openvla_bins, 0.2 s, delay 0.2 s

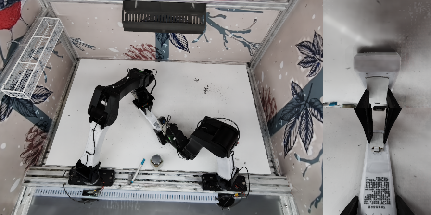R -10 111 1008, -54 -35 76, 79 -53 32, 49. L -80 20 1029, 16 70 69, 81 -49 31, 24. Camera 945, 2 -49 -87

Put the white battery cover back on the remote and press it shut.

128 128 128 128 128 128 71 124 124 128 123 131 125 39
